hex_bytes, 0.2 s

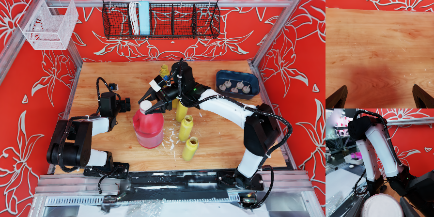R -59 567 348, -86 6 -51, -51 3 86, 47. L -216 796 531, 6 54 84, 100 -7 -2, 95. Camera 871, 1 86 51, 100 -1 0

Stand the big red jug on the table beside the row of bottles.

8DF7D07ED80A832738F7A800800800800800800000
